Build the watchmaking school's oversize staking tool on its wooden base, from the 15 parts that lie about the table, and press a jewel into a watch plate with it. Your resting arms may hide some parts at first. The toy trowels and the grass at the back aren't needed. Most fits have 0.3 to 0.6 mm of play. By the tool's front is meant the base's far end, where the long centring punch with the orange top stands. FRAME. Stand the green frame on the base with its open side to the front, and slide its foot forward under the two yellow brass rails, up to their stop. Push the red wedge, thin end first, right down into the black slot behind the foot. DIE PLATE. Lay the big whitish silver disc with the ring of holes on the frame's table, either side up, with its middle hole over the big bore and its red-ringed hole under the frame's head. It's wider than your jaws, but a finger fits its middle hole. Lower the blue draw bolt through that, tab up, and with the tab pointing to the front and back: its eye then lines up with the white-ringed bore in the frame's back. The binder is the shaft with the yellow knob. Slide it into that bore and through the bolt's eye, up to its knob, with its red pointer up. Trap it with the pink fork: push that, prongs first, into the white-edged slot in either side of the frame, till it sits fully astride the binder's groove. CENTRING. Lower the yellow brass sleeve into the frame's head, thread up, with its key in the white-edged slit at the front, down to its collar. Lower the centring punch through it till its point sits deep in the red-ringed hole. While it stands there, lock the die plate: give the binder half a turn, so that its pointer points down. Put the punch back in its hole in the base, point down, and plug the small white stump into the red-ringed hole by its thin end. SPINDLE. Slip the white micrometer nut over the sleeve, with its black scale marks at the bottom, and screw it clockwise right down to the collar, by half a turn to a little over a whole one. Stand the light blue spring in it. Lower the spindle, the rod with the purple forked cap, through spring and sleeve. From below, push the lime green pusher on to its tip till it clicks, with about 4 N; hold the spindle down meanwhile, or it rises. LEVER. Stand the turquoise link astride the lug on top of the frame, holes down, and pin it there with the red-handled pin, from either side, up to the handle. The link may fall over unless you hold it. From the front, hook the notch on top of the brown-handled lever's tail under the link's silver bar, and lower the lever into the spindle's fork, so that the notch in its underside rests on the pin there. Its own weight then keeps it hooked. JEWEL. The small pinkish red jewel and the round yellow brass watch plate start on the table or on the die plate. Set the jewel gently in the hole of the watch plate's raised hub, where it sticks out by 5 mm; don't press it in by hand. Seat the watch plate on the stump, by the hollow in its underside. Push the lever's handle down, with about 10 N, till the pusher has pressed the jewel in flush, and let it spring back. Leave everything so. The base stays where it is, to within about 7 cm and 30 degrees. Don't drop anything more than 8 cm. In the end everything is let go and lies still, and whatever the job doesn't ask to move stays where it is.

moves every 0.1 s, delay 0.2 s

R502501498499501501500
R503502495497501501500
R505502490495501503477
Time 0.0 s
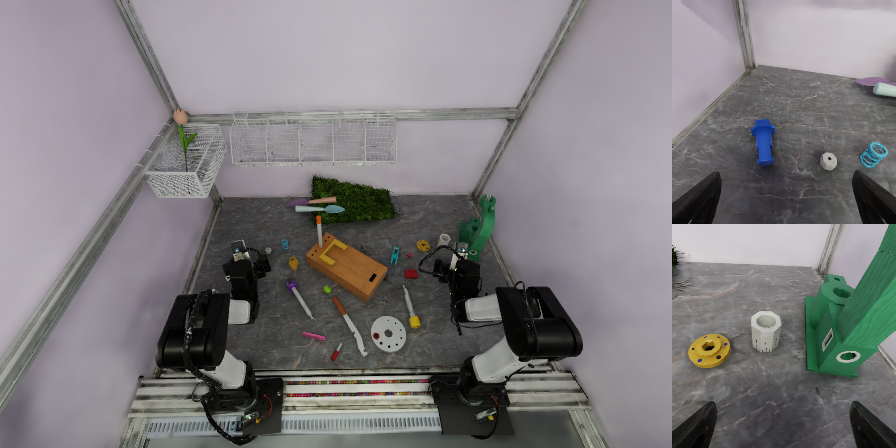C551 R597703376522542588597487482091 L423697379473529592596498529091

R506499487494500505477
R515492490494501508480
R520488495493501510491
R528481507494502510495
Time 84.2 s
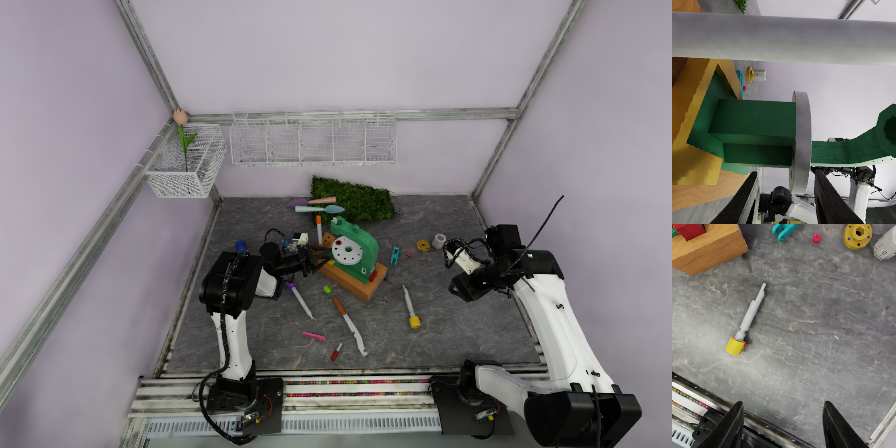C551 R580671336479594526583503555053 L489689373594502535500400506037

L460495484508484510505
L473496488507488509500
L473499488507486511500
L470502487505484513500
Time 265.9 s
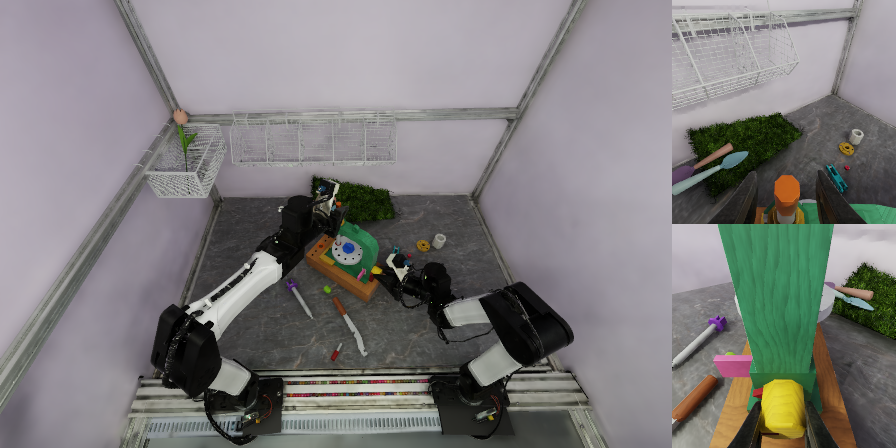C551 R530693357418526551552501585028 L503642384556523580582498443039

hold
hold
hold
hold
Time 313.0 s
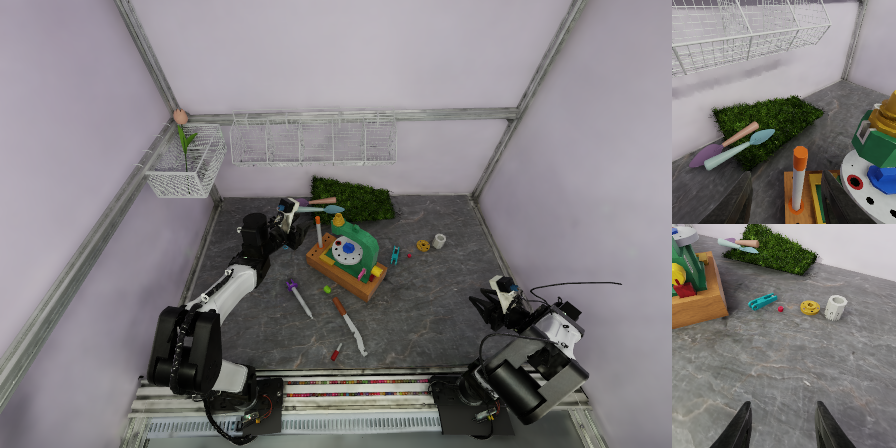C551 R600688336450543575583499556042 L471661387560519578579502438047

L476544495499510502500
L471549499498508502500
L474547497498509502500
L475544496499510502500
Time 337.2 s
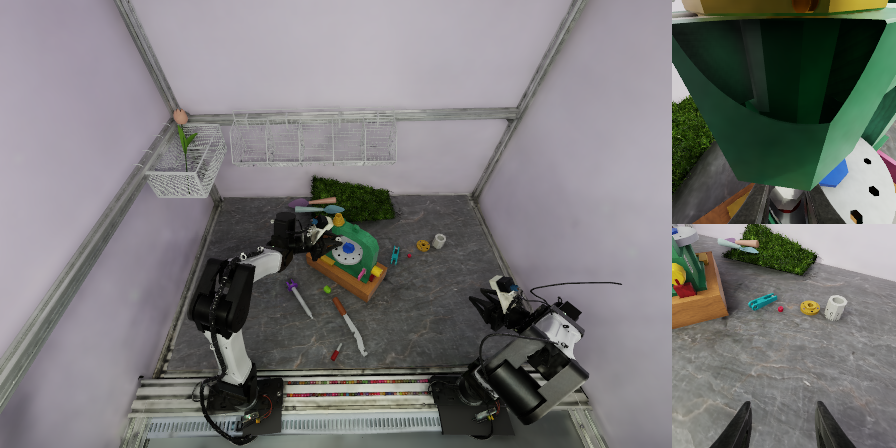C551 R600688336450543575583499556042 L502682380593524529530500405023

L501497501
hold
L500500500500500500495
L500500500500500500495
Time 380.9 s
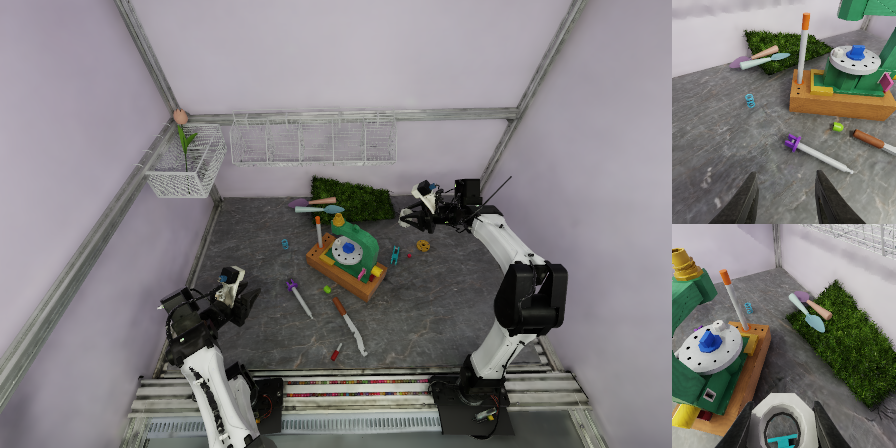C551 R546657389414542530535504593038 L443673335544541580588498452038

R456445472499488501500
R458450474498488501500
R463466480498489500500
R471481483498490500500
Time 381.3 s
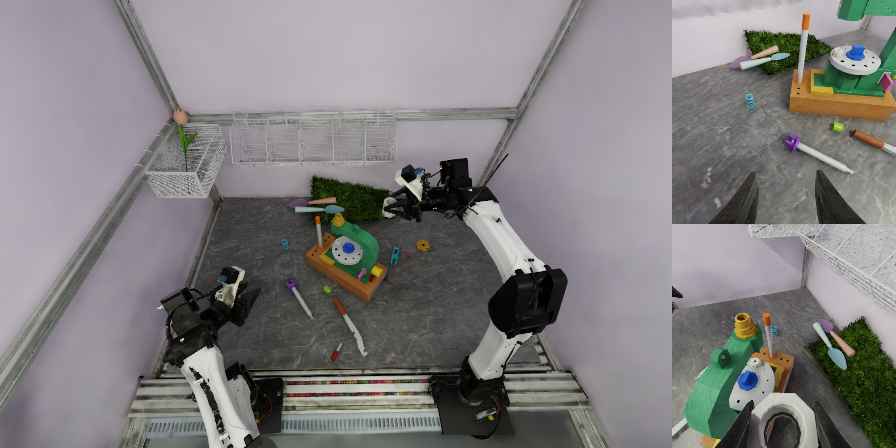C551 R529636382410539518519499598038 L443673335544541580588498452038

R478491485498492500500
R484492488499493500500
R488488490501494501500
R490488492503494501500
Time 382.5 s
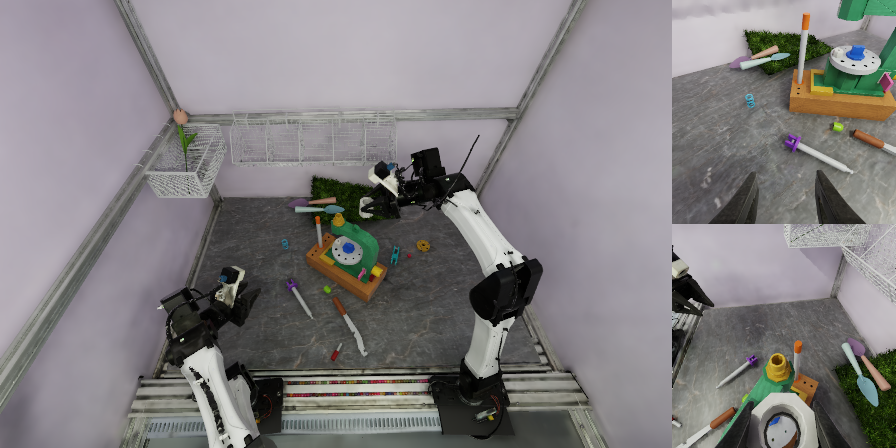C551 R516637379409541505506502600038 L443673335544541580588498452038

R499488494503497503500
R499489494503497503500
R499489494502497502500
R500490495502497502500
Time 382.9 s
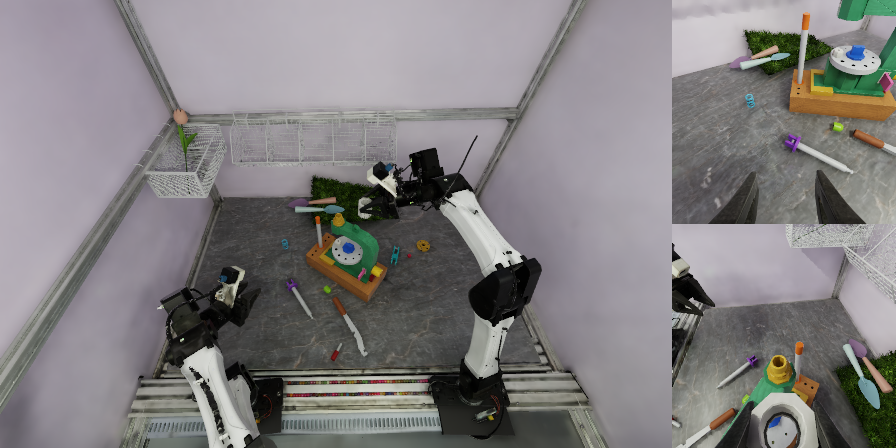C551 R516637378409541505506501600038 L443673335544541580588498452038

R500490496502498502500
R500493497
R501496498
R501497498
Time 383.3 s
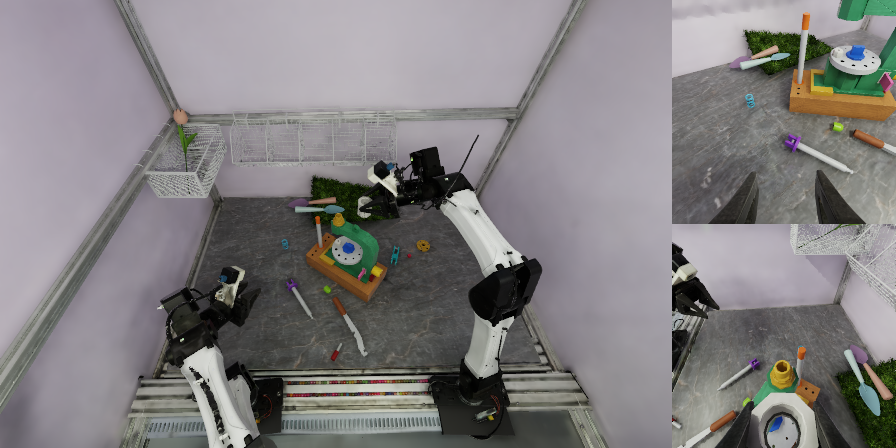C551 R516635378408539503503500600038 L443673335544541580588498452038

R501498499
R501498499
R501498499
R501498499
R501498499
R501498499
R501498499
R501498499
R501498499
R501498499
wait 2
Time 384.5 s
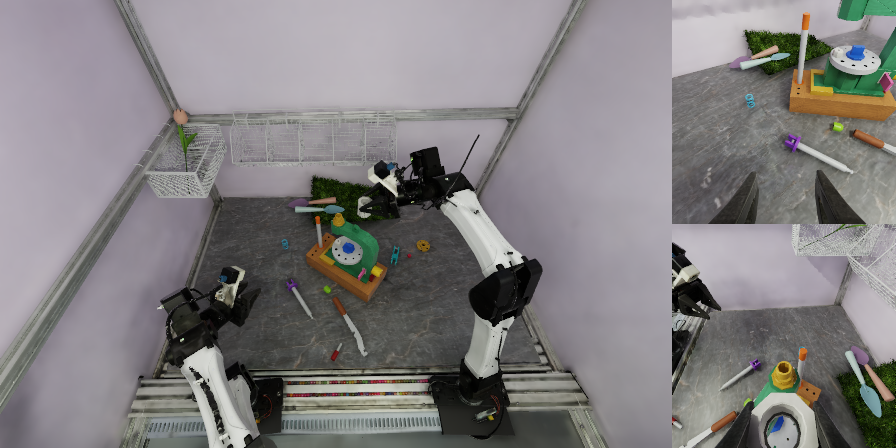C551 R516635377408538503503500600038 L443673335544541580588498452038

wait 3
R496501503
R493501505501502500500
R484502506
R475505508
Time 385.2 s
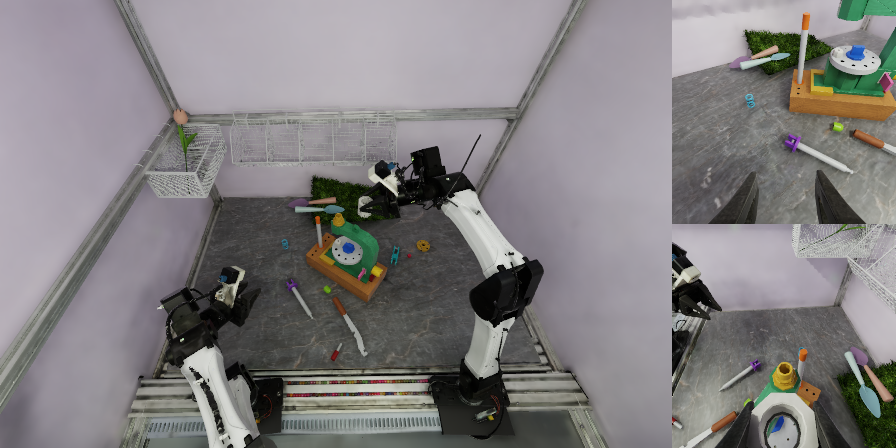C551 R516634377408538503503499600038 L443673335544541580588498452038

R470508508
R470512511
R478514514499503499500
R481517516498504498500
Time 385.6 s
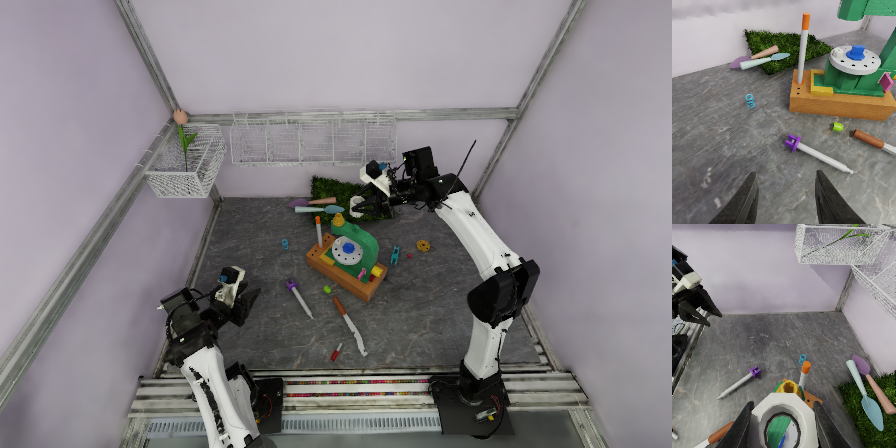C551 R508632375407537503502497600038 L443673335544541580588498452038

R482519516498503498500
R482517515498503499500
R484515513
R486513513
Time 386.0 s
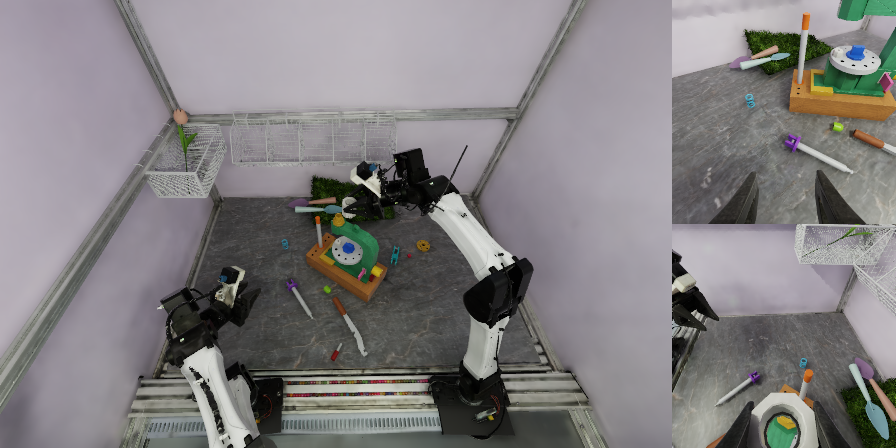C551 R504634376408538503503498600038 L443673335545541580588498452038

R486514513
R485517513499501498500
R487517512
R488517512
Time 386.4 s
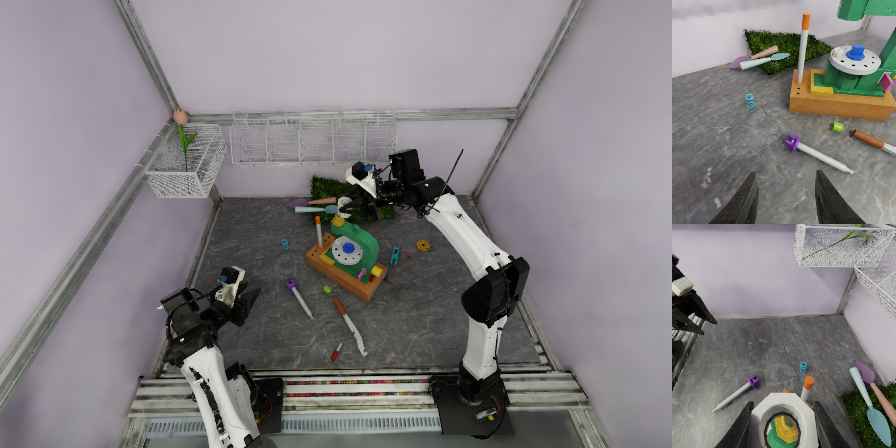C551 R501634376407537504503497600038 L443673335545541580588498452038

R490516510498502498500
R491514509
R492514510
R493513510
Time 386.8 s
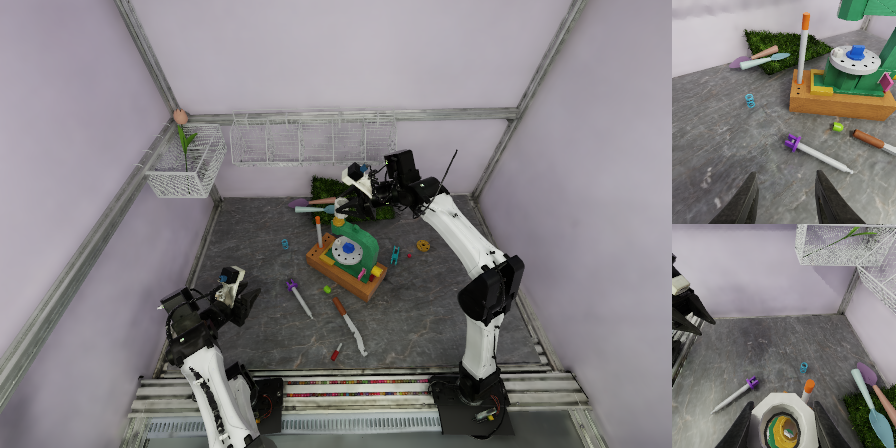C551 R499635376408538503502498600038 L443673335545541580588498452038

R494513511
R494513511
R494513511
R494512509
R496507506
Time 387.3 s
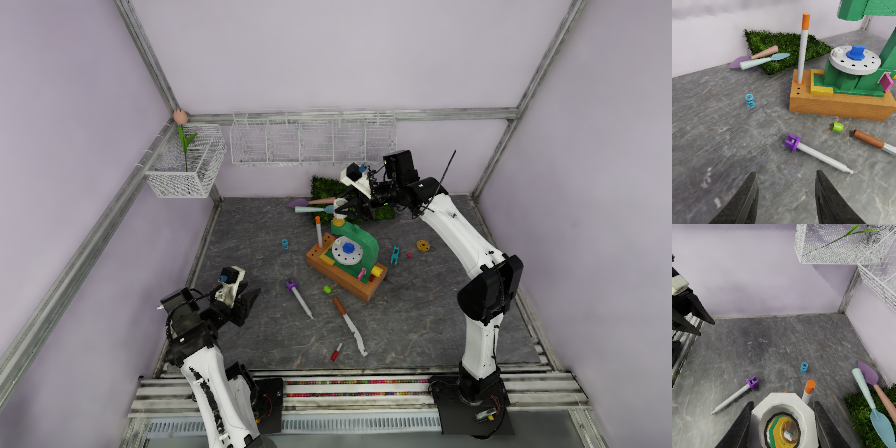C551 R499637377408539503503499600038 L443673335545541580588498452038

R498500503
R500497501
R500497500
hold
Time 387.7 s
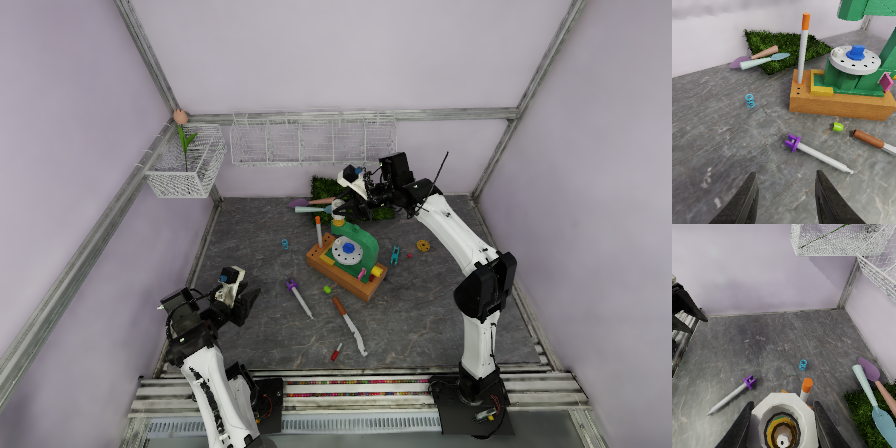C551 R498639379408539504504499600038 L443673335545541580588498452038

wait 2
R501501500
R502503502501500500500
R502504501
R502506501
R502508501
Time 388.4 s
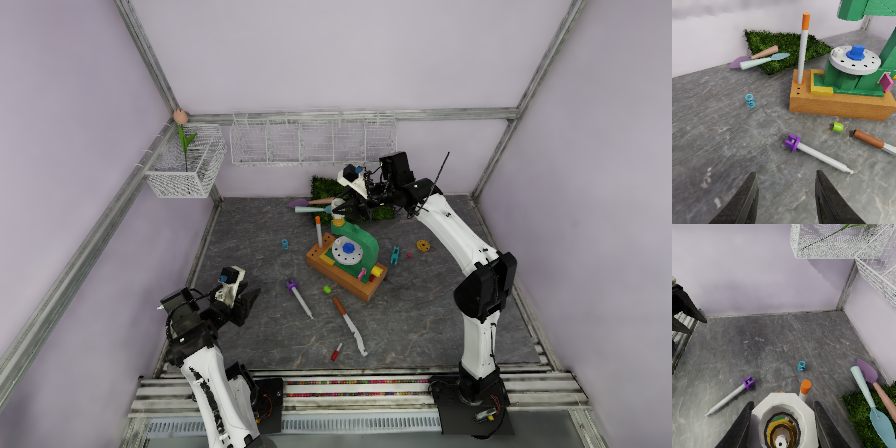C551 R497638379408539505504498600038 L443673335545541580588498452038

R502509500
R503508499
R503508499
R504508499
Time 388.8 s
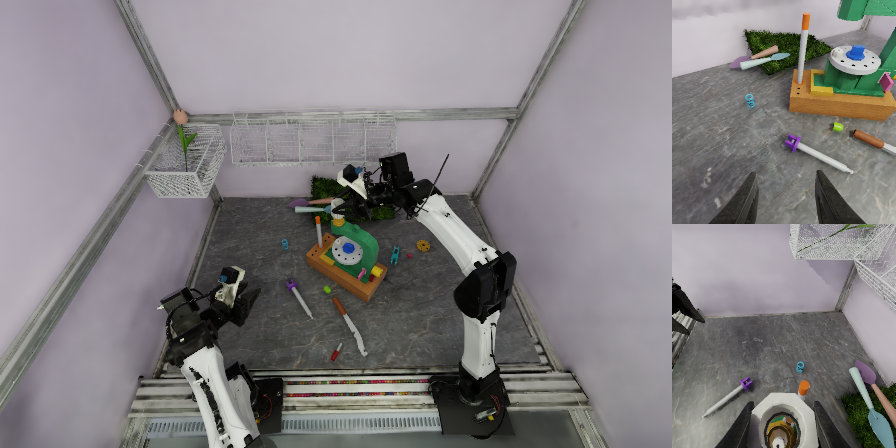C551 R497639380408539505504498600038 L443673335545541580588498452038

R505506498
R504505498
R503504498
R500500500
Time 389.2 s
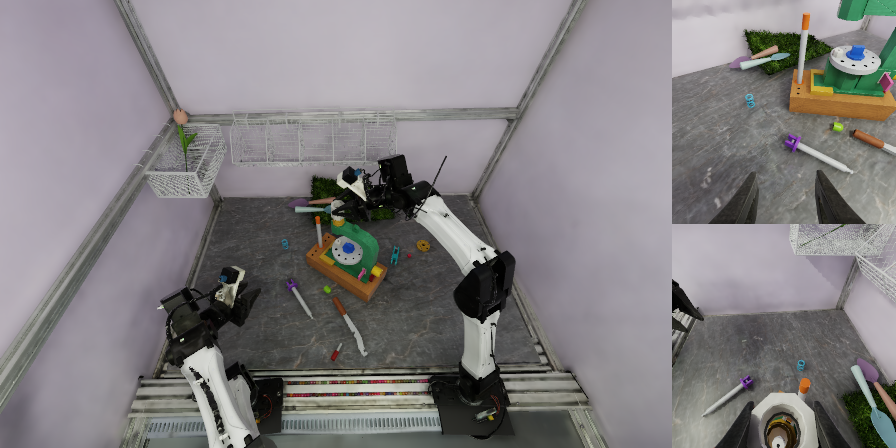C551 R497641380408539504504498600038 L443673335545541580588498452038

R500500500
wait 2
R500498500
R501497499
R502497499
R504499499
R504500498
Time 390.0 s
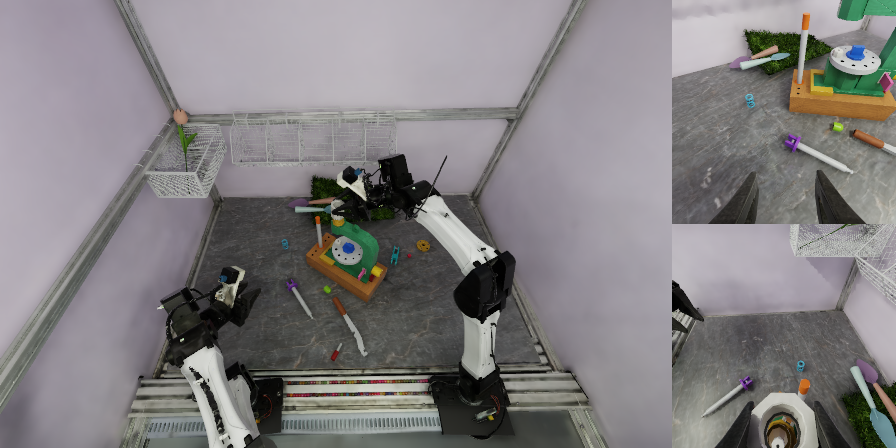C551 R497640380408539505504498600038 L443673335545541580588498452038

R505499498
R505499498
R505499498
R504500497
R504500497
R503499497
R503499497
R502499496
R502498497
R502498497
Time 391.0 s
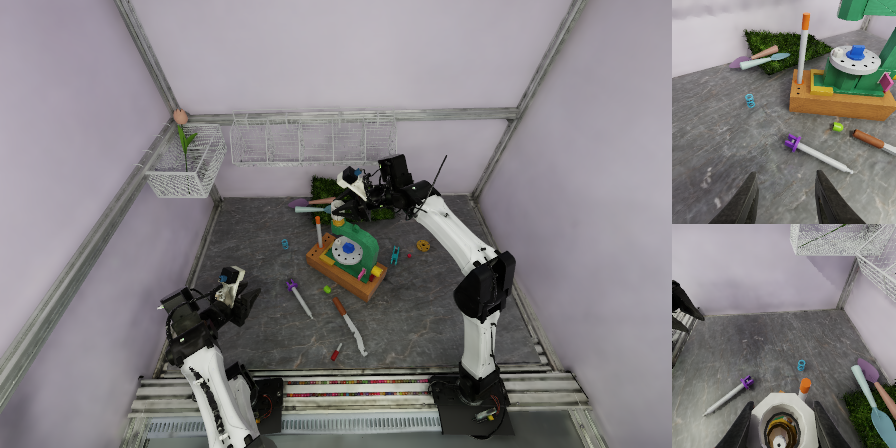C551 R497641379408539504504499600038 L443673335545541580588498452038

R501497498
R501497499
hold
hold
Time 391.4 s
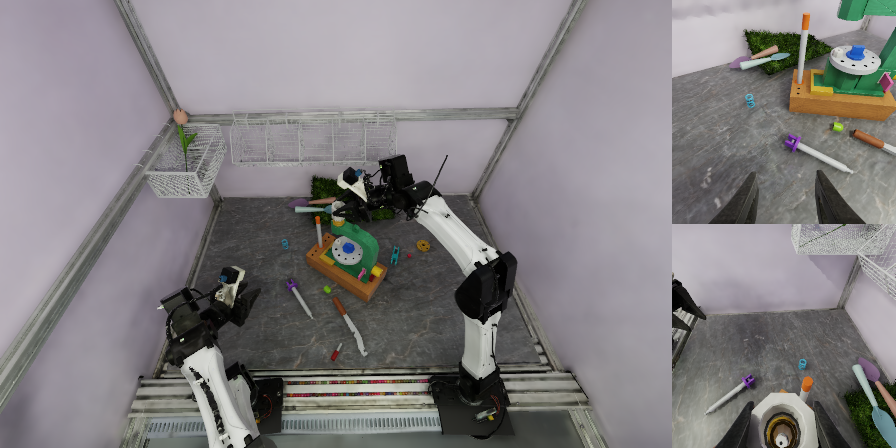C551 R498640379408539504504498600038 L443673335545541580588498452038

R500501501499500501500
hold
R500502501
R499501501
R498501501
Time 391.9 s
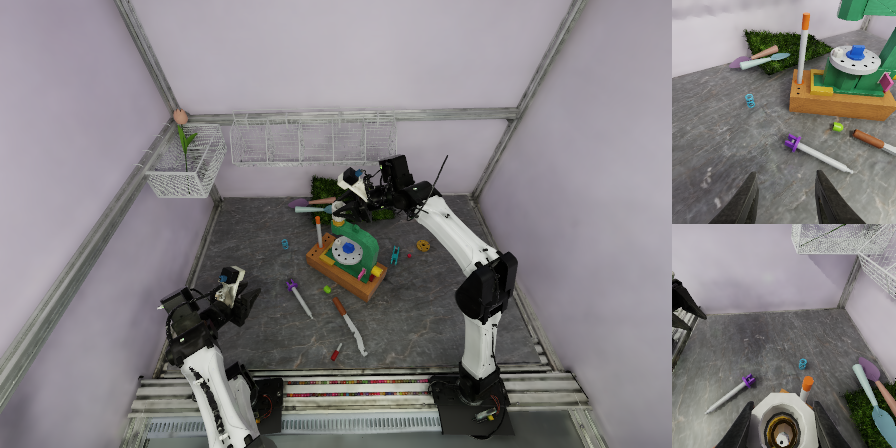C551 R498641379408540504504499600038 L443673335545541580588498452038

R498501501
R499500501
R499500501
R500500500
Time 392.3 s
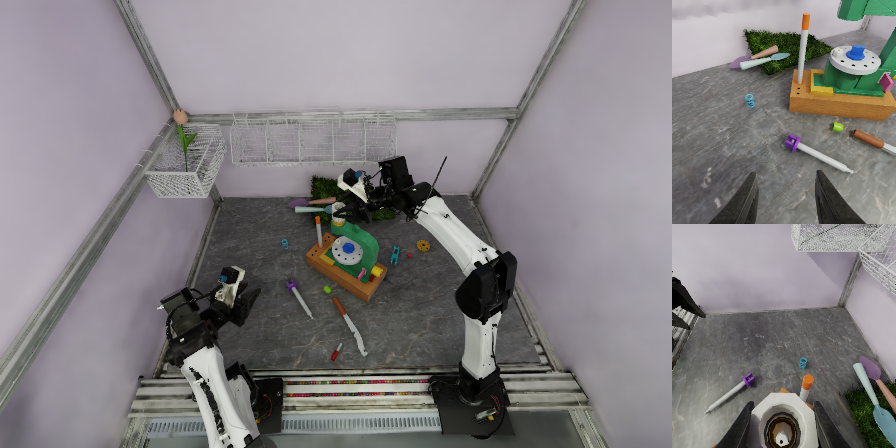C551 R498642379408540504504499600038 L443673335545541580588498452038

R500500500
R500500500
R499500500
R499501501
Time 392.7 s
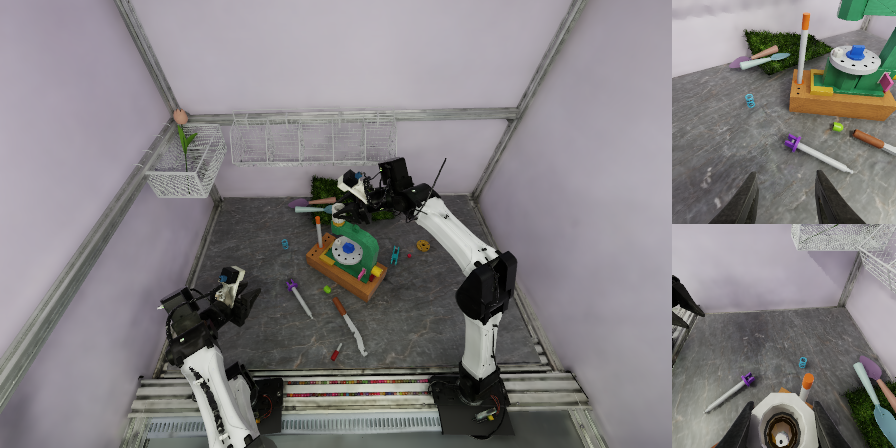C551 R498643379408539504504499600038 L443673335545541580588498452038

R498502501
R499502500
R500502500
R500502500
